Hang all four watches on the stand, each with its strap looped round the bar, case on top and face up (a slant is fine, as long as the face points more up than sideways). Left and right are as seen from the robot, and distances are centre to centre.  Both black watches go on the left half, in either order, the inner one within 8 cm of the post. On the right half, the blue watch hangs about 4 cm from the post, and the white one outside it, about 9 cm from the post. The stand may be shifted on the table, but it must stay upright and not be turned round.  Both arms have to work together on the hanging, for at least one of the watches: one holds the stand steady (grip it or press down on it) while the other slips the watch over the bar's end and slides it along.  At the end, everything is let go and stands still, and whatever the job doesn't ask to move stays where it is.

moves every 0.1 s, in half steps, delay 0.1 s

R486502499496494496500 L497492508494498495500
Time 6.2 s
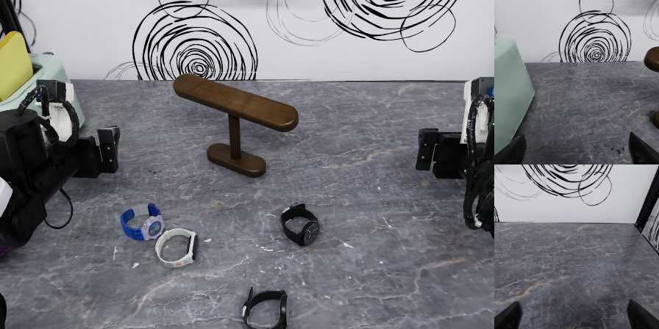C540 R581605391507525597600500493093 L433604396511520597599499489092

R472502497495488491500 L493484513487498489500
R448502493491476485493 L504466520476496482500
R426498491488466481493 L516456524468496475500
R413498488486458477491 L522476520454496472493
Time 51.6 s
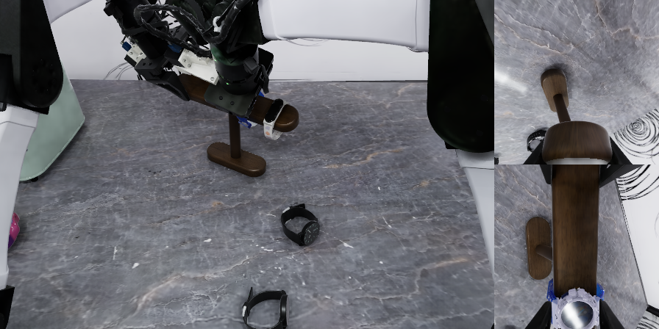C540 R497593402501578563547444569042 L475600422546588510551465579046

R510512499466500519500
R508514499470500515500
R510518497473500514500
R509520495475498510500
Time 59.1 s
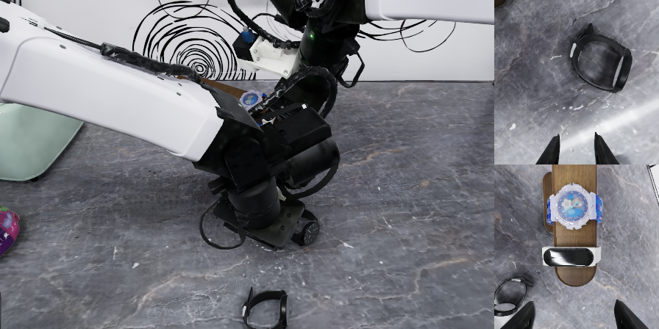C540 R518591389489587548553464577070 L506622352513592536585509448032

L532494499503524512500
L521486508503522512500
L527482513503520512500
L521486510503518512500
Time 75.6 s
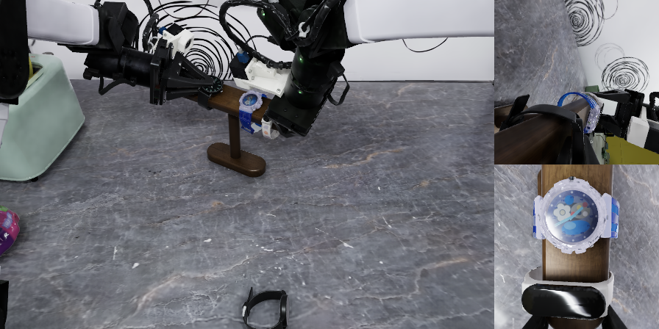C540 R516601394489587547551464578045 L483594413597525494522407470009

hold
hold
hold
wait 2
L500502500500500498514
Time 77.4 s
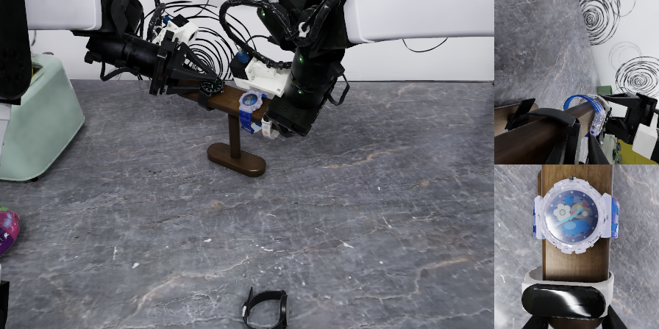C540 R516601394489587547552464578045 L484593415592540496536413467021

L475500506506494541500
L459494512503494528500
L448488517502496520500
L444490515500494518500
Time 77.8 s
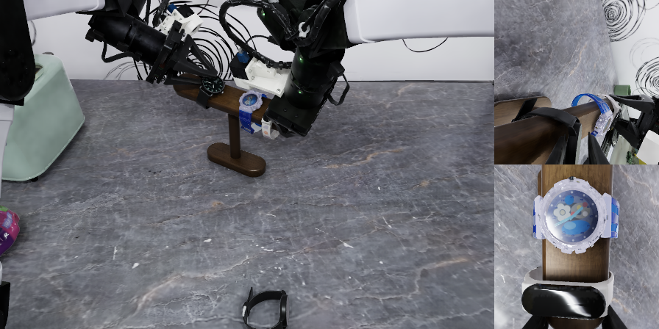C540 R516601394489587547552464578045 L483590415584554500550421464021

L445498509496492518500
L470514473494490526500
L491520441495490532500
L501512424499488534500
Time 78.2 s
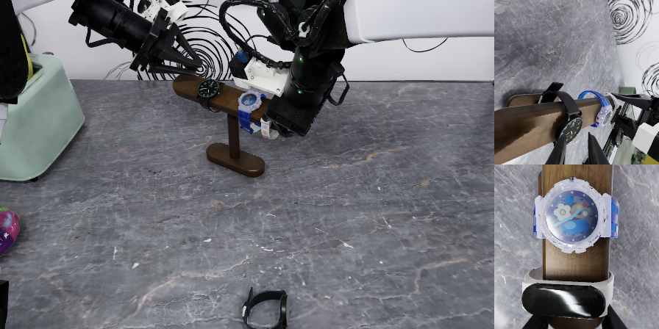C540 R516601394488587547552465578045 L477588415581559503556425466021

L511496425505488531500
L512498433509488529500
L506516434505484529500
L498524460504486524500
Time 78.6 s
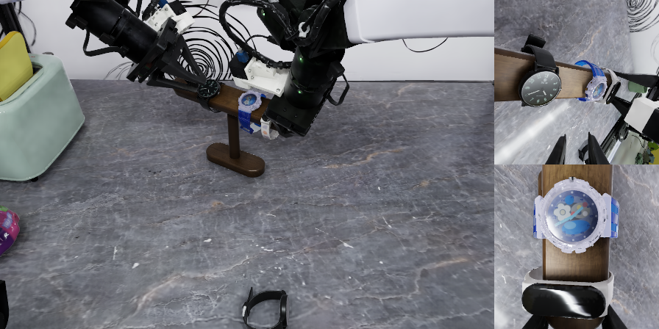C540 R516601394488587547552465578045 L480587399573568504566432467021

L497528462502484522504
L498530458504484522500
L498534438504482526500
L498522456506486523500
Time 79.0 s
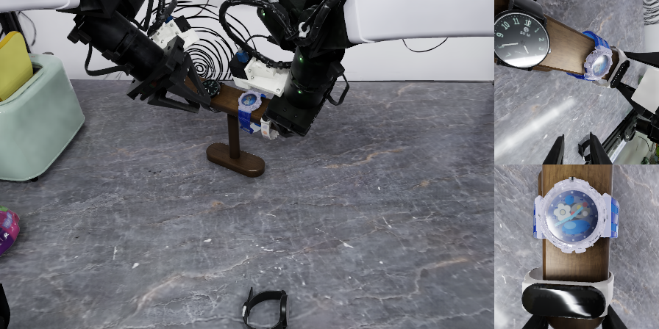C540 R516601394488587547552465578045 L482590389566575506573438470024

L500520460508486521500
L500530460508482523500
L497544444506480527500
L498532460506482523500
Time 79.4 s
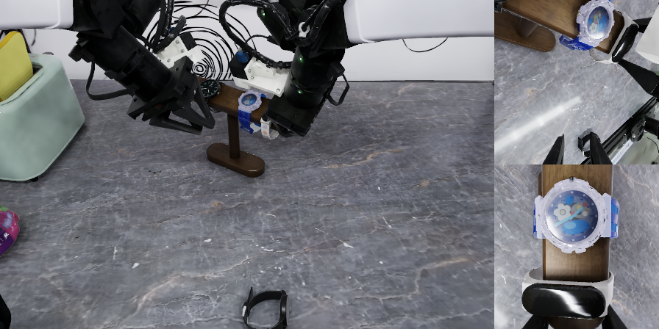C540 R516601394488587547552465578045 L484593377560580509578445471024

L501526466510482521500
L503530466510478521500
L507540450510478525500
L503532464510480521500
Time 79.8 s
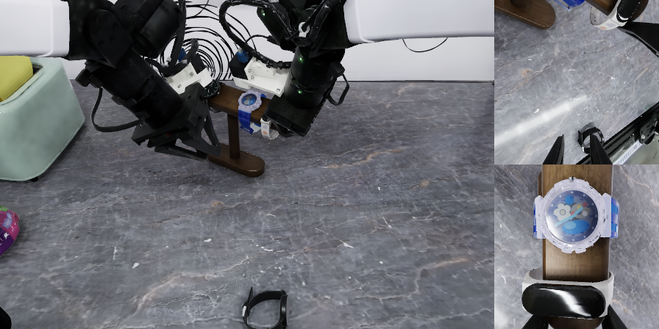C540 R516601394488587547552465578045 L487597366553584512583452473024

L507528472512478521506
L511530473514476521506
L520534460514476523500
L513528469512480519500
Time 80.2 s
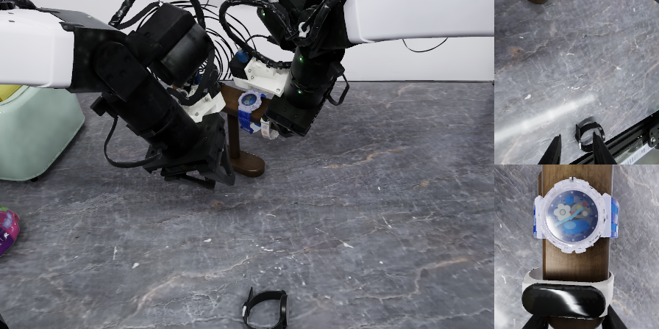C540 R516601394488587547552465578045 L491601355545588516588460474029

L512526477514476519500
L514528477516474520500
L521536464518476522500
L514536473514480519500
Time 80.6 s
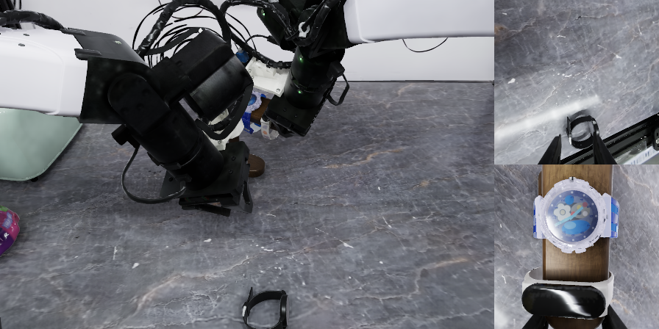C540 R516601394488587547552465578045 L497603345540590520590466474029

L510544479514476519500
L510544477516476520500
L519548464518478522500
L514538473516482518500
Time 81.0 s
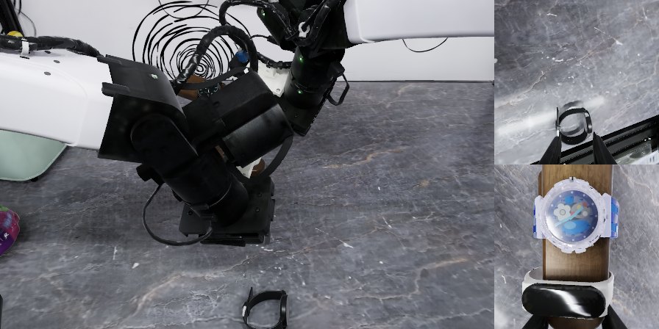C540 R516601394488587547552465578045 L501608336533591524593472476029

L512532483519480516500
L511520489521478512500
L513522485521480512500
L509522485519484512500
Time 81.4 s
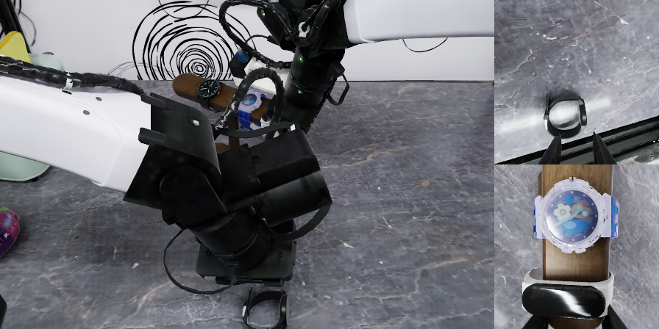C540 R516601394488587547552465578045 L505613327527592528595478479029

L502520496519484512500
L497512508517486512500
L497510512517486512500
L495510512517488512500
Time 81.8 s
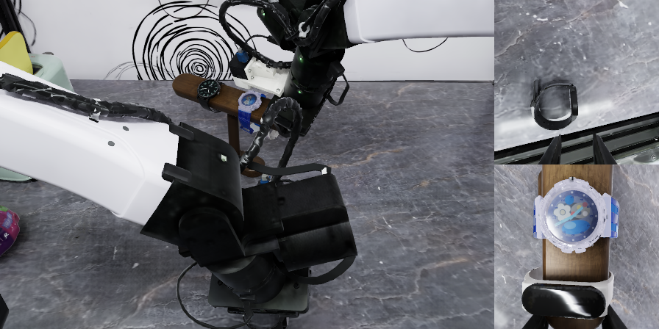C540 R516601394488587547552465578045 L507616322525592530596481481029

L495512508517490512500
L495514506517492512500
L495512508517492512500
L495512510517492512500
